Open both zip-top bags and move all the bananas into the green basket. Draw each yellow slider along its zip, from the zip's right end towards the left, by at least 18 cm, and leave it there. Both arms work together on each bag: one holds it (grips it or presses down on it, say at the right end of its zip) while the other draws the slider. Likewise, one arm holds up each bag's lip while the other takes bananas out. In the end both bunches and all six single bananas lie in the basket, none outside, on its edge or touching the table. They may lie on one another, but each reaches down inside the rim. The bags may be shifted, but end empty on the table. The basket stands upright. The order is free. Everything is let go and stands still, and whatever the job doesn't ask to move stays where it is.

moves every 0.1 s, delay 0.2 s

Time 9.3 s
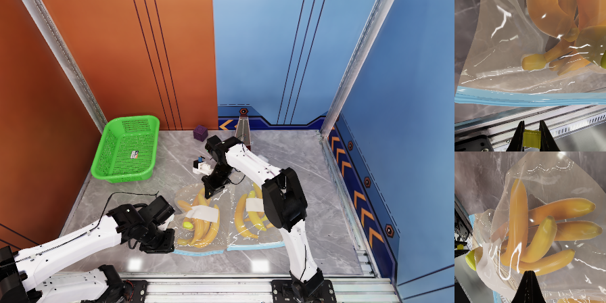C549 R479690356458587474559548565000 L447698314526596497596474495015

R510515498499500493500 L467494500
R511501495500499493533 L481494498500501498515
R512486493502498494533 L494495497500501498515
R513477493504497494520 L500495497500502498509
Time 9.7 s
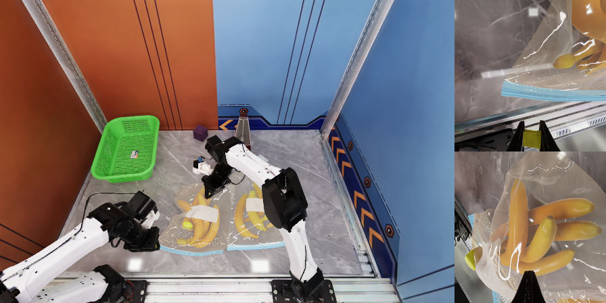C549 R479690356458587473559548565023 L438698315526597498597474496025

R515476485509494498500 L502483489503504499500
R515474475514490504500 L503470482505506500500
R511474477513491506500 L503471484506505499500
R507475479517490509500 L502478490509506501500
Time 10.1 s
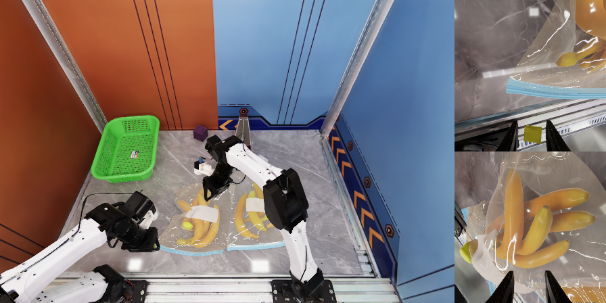C549 R484689353464590475559542569033 L439695312525597498596475491029

R502479484521489513500 L501490493512508505500
R506484477522487513500 L503494494515512507500
R504481477525486515500 L504495498518513506500
R501478481527485517500 L502497502519511506500
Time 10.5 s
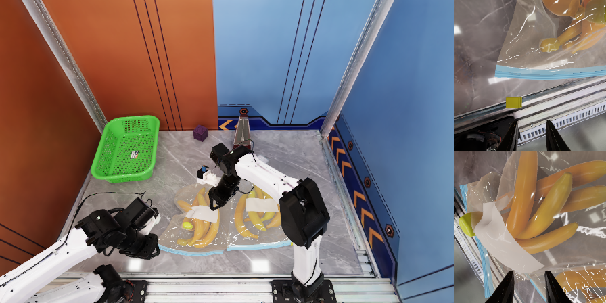C549 R490688341462591483547534581033 L441691307522597506594480473029

R501479481527485517500 L503499504520511506500
R501480482527485517500 L503501506521511505500
R501482481526485517500 L504501507522511505500
R500482481526484517500 L505501508522511504500
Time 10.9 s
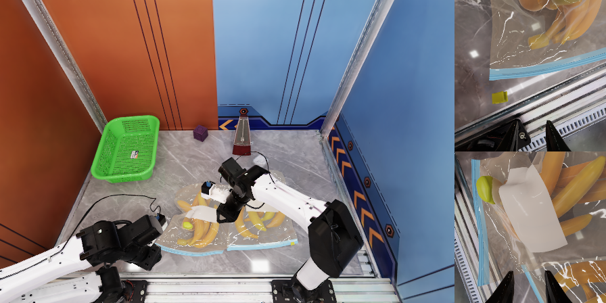C549 R494688332454589496531520593033 L443691305518597519588493454029

R500481481526484516500 L506500508522512504500
R500481481526484516500 L507499509522512504500
R500482480526485516500 L507499509522512504500
R500486480526485516500 L507499509522512503500
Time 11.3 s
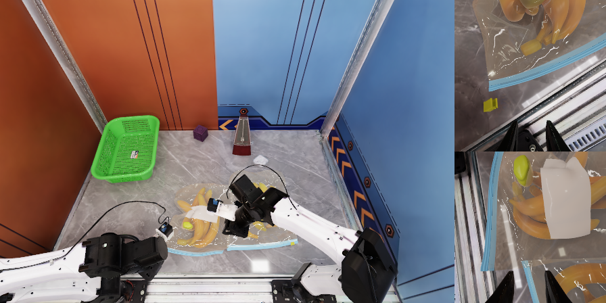C549 R497687324446584505517505598033 L445693304517593532580506440029

R498489481525485516500 L507500509522512503500
R495495485525485516500 L507499508522512503500
R492500487525485516500 L509498508522513503500
R489503491524486516500 L509497508521513503500
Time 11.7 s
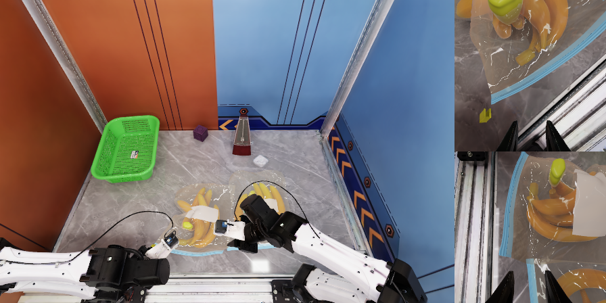C549 R500690316436576512502486599033 L448694304518587546568523430029

R487501494522488516500 L508497508520511503500
R485496499520490516500 L506496508517510502500
R485487503516493514500 L507496507518511502500
R485480505512496512500 L508496506519513503500
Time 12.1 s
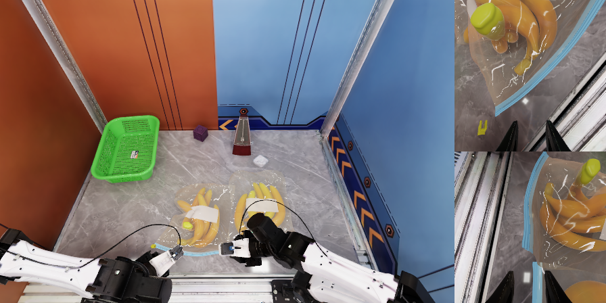C549 R501699311429569515490469594033 L450696304521579558554540426029

R487476506509497511500 L509497504521515504500
R489479504507498510500 L510497505522516504500
R491481503505498508500 L510496505521516503500
R492482503504499508500 L510495505521515503500
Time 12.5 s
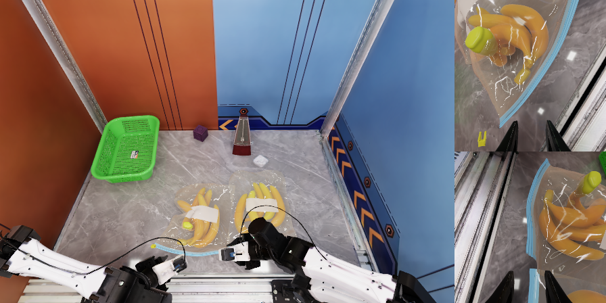C549 R499698312426565517489463592033 L452698303527570566538555426029

R494486501503499506500 L509493504517511501500
R495489500502499505500 L509494504517511502500
R497494499 L509494503518512502500
R498498499 L507495503515510502500
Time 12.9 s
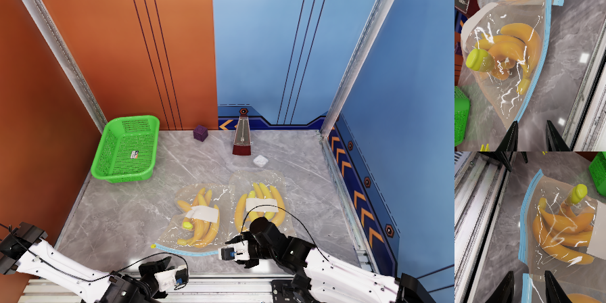C549 R498695313422560520491459591033 L454698303533562571527566430029

L506494503510506500500
L505492504506503498500
L503493504505501498500
L501494504504501498500
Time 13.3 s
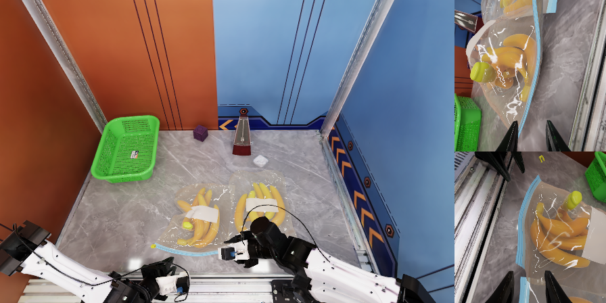C549 R497694312421558519491458590033 L456699303538556574519573435029

L500494504503500498500
L500495503
L500496502
L500498501
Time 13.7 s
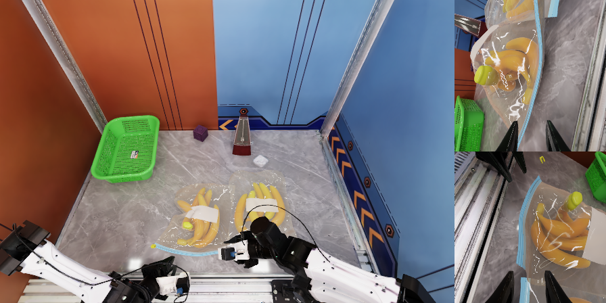C549 R497694312421558519491458590033 L456698303540553575519575436029

hold
hold
hold
R487507499500502502500
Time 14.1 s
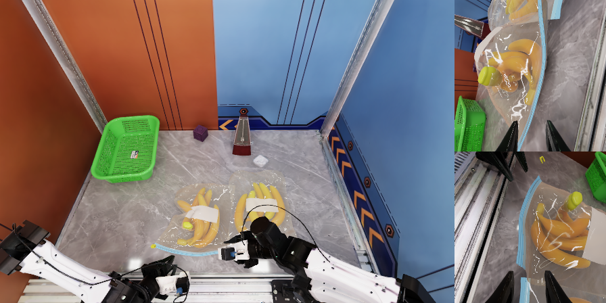C549 R497693312421558519491458590033 L456697303540553575520575437029

R474513498500504504500
R473514500500504504500
R478507508501507505500
R481497513503507507500
R480495513503506507500
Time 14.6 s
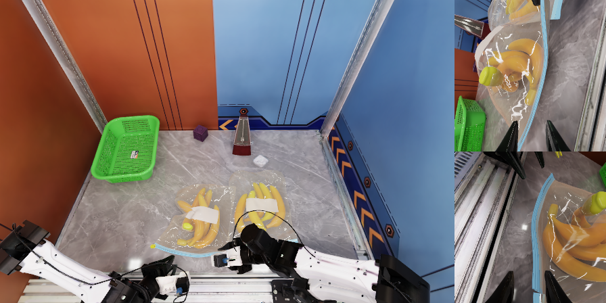C549 R491701309422561516489461592033 L456697303540553575519575437029

R481501510502504505500
R487498508502503504467
R491493507503503504467
R494491505503502504486
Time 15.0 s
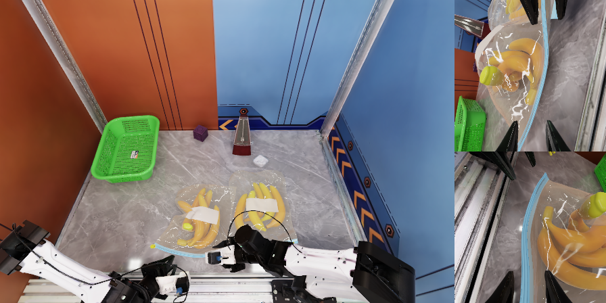C549 R486702312421558519493460591012 L456697303540553575519575437029

R498497503501502501492
R498496504502502502492
R498495504502502502492
R497495504
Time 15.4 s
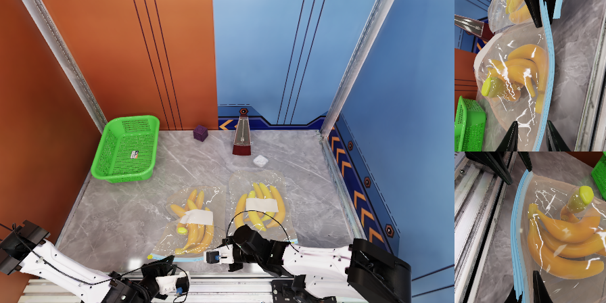C549 R485702312420557519493460591009 L456697303540553575519575437029

R497495503
R497495503
R498496502
R498491500493500502492
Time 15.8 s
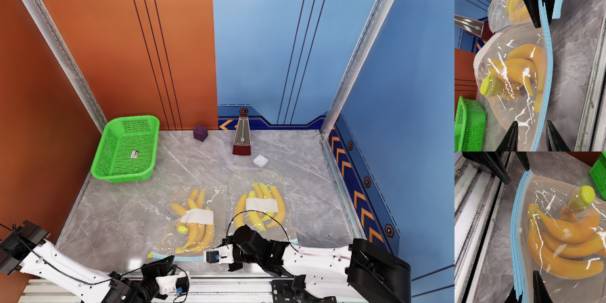C549 R485702312420557521495459591009 L456697303540553575519575437029

R498487497485500503492
R498483495479499504492
R498480493474499504492
R500484489470497502492
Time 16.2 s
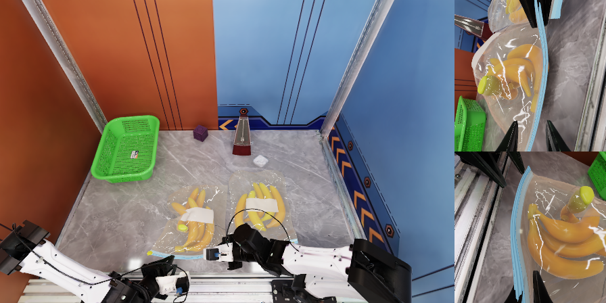C549 R485699314419555519498465594009 L456697303540553575519575437029

R502488485468496501492
R504491483465495500492
R505493481463494499492
R505494480462494499492
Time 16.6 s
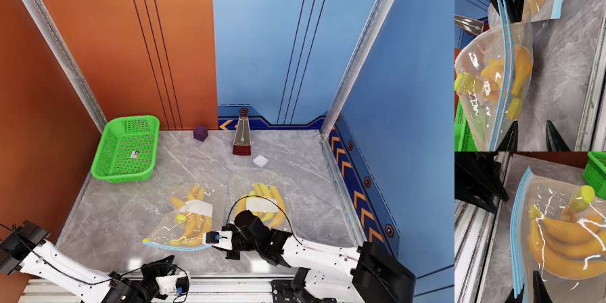C549 R483690316415552509502486599008 L456697303540553575519575437029

R506494480461494499492
R507495480461494499493
R507494481460494499493
R508495481458493499493
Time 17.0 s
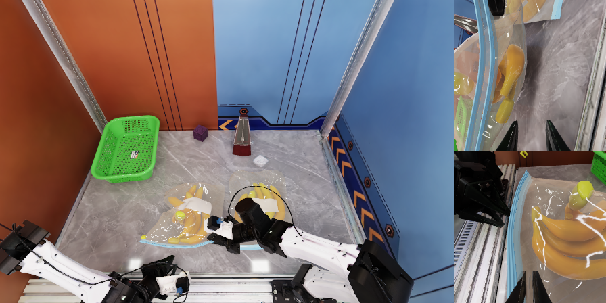C549 R482686317413549498501506600008 L456697303540553575520575437029

R509497480456493498493
R510499479454493497493 L505503500504493499494
R512501485455496495500 L510506500507486498494
R507485491462496501500 L514509501510480497500
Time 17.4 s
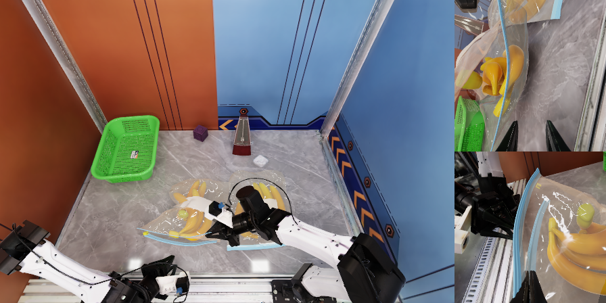C549 R483684317412545482498535594002 L457697303539553575521574437027

R507487492461496500500 L514508503512478494500
R500500500500500500499 L500500500500500500500
R500500500500500500499 L500500500500500500500
R501502499 L495499501
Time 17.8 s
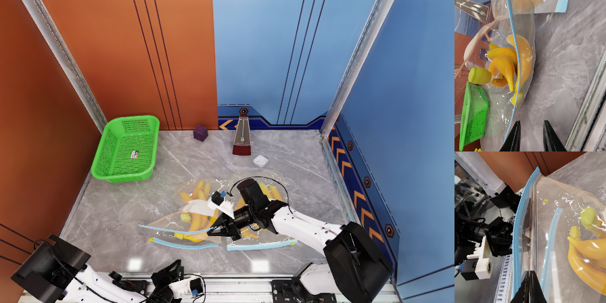C549 R482679319411536473496553584002 L462702302524548584529579446024

R503499499 L499506501503500505500
R503500497 L495507503503500506500
R503500497497499499499 L496502502
R503500496497499499499 L496502502
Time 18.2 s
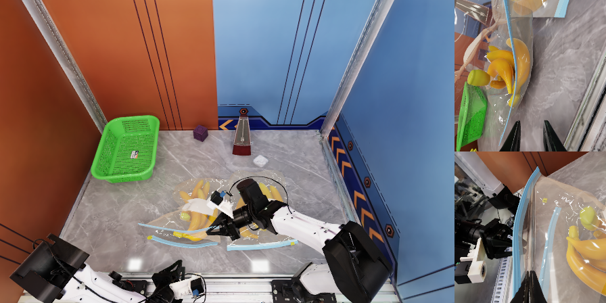C549 R482680319411537475497550586002 L462701302525550583528578445024

R504498497493499501499 L495502505503499502500
R505497499490499503499 L493502509504498501500
R505496500487499504499 L491502512505497501500
R505497499485499505499 L490502515506496501500
R505498498484498506499 L490500516507496500500
R505498498484498506499 L492500516507496499500
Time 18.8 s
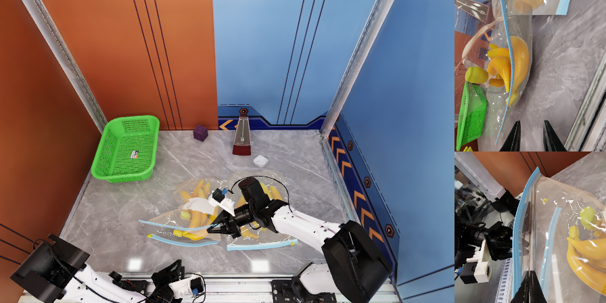C549 R483679321409533474496556583002 L461702303524549584529579446024

R505497499484498507499 L492499516508497499500
R505495500484498507499 L492499516508497499500
R504495500485497506499 L492499515508497499500
R503494500486497505499 L493499514507497499500
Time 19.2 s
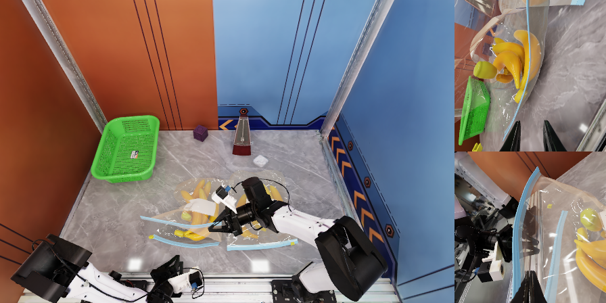C549 R484678322407524471493566575002 L459702307521546586533580450024

R503494499488497504499 L494499512507498500500
R504495498488497504499 L494499512507498500500
R504496498487497503499 L493499512507498500500
R504498497487497503499 L493499512507498500500
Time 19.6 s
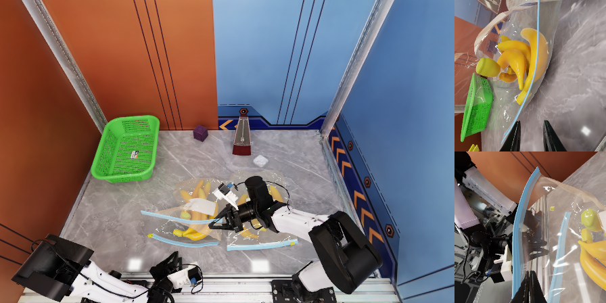C549 R484676323406517470490571569002 L458702310519543588536581453024

R504500495488497501499 L494499509506499501500
R504503494489497499499 L496499507505500501500
R504505493490496498499 L496499505505500502500
R504506493491497498499 L496499505504500503500
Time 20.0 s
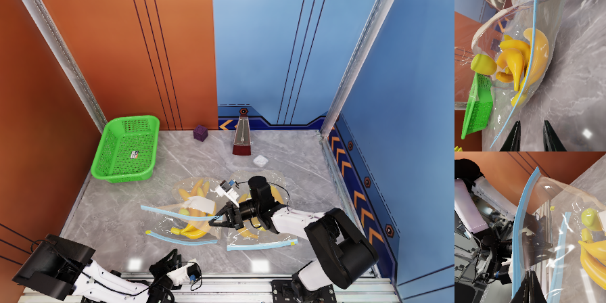C549 R484674324406512469487573567002 L457702311518541590538581456024

R504507494491497498499 L496499505504500503500
R503507494491498497499 L496499505504500502500
R503507495492498497499 L496499504504500502500
R502507495492499497499 L497500503503500502500
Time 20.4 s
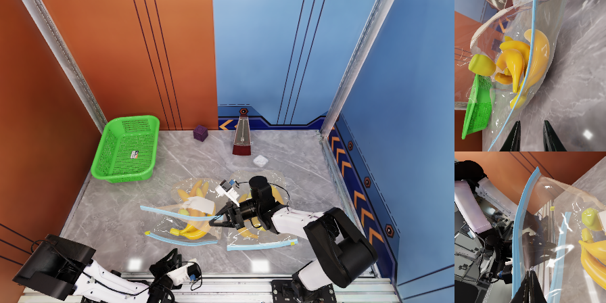C549 R484673324406510467485574566002 L457702312517539590538582457024

R502508496493499496499
R501507497493499496499
R501506497494500497499
R500505498494500497499
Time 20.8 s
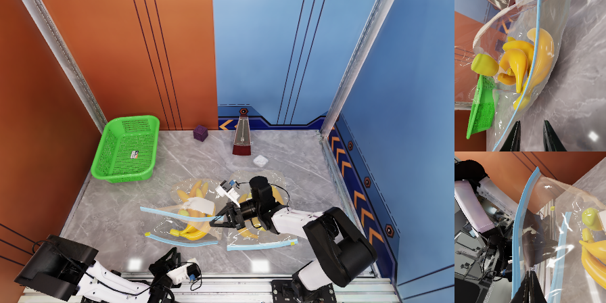C549 R484674323406510466484574565002 L456702313517537591537584459024

R500505499494500497499
R501505499494500497499
R501505500494501497499
R500504500495501497499
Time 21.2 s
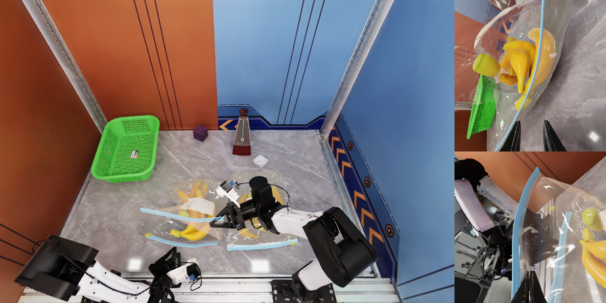C549 R485674323407510466484575565002 L456702313517537591537584459024

R500504500495501497499
R500504500495501497499
R500504500496501498499
R500504500496501498499
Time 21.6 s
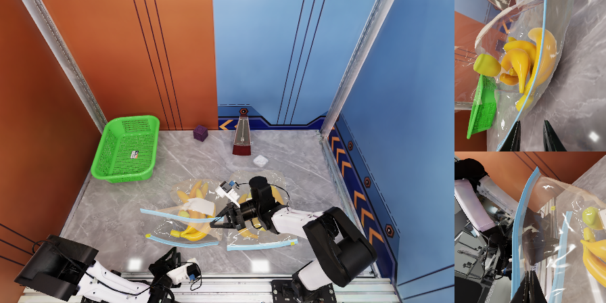C549 R485674323407510465484575564002 L456702313517537591537584459024

R500504501497501498499
R500503501497501498498
R500503501498501498498
R500503501498501498498
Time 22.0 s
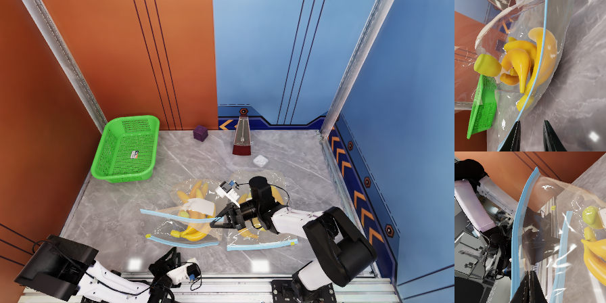C549 R485674323407510465485576563002 L456702313517537591537584459024

R500503501
R500503501
R500503500
R500503501
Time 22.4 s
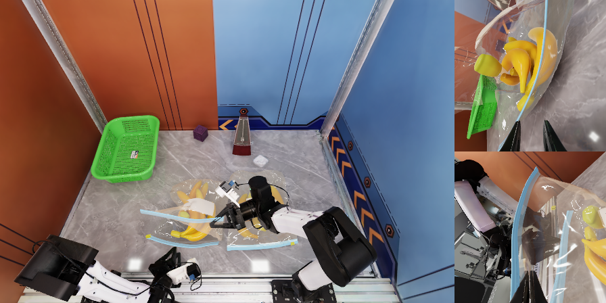C549 R485674323407510465485577562003 L456702313517537591537584459024

R500503501
R500503501 L504497511
R500502500 L509495522
R500502500 L513495529
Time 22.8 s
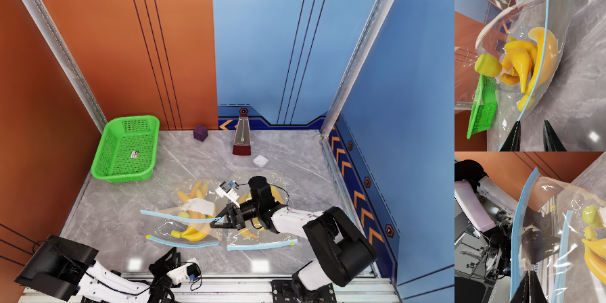C549 R485674323407510465485577562003 L455702315514537592535585460024

L521495527500503496500
L525499524501505497500
L526502523500506496500
L526501517499506495500
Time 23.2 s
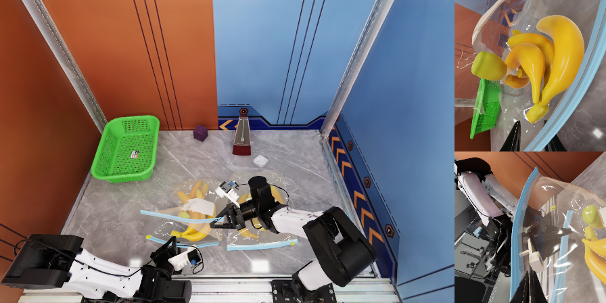C549 R485674323407510465485577562003 L455703325510537592534586462024

L525500512499506494500
L524496505499506493476
L520495502499505492476
L516495500499504492493
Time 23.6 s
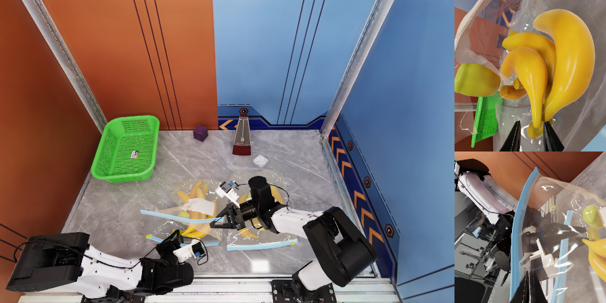C549 R485674323407510465485577562003 L457705330511537592531587461007

L513495499499503493500
L511496499499502493500
L511496499499502493500
L509496499499501493499
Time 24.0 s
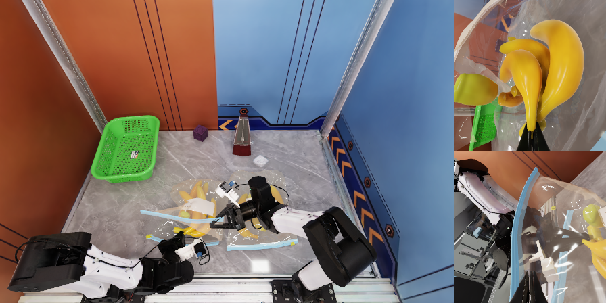C549 R485674323407510465486577562003 L459704330514537592532586460002

L507496500500501495499
L505497500500501497499
L503498500
L504497493500502499499
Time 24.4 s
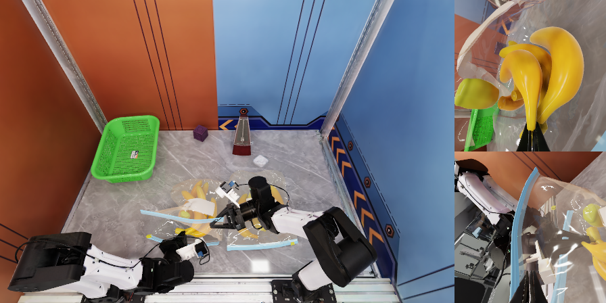C549 R485675323407511465486577562003 L461703330517537592536584460002

L505494485501505499499
L507491478501507499499
L509488473502508498499
L509488469502508498499
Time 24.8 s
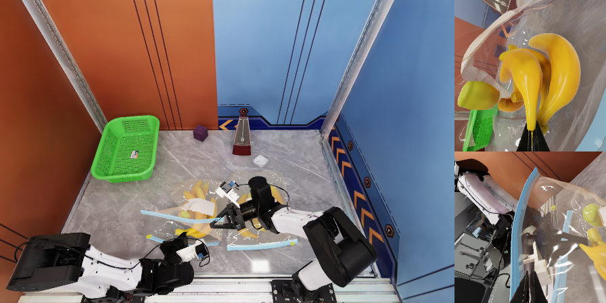C549 R485675323407511465486577562003 L463702325524537590535583457002

L510486466502507498499
L509484463500506497499
L507483463498505497499
L501485471499503498499
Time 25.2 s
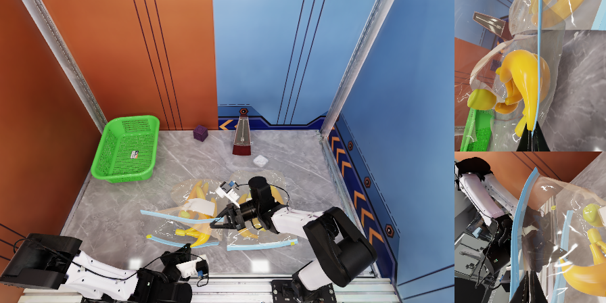C549 R485675323407511465486577562003 L470699312537537585532581451001

L496486472498501499500
L494485470497500500500
L496483465496501499500
L493488478
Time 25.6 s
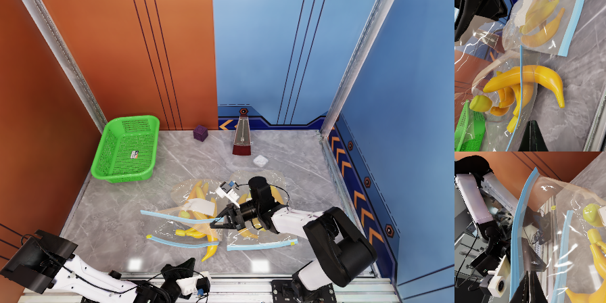C549 R485675323407511465486577562003 L474694299544541580533575443000

L489489480498498502500
L490486477497499502500
L494481470495500501500
L493484478496500501500
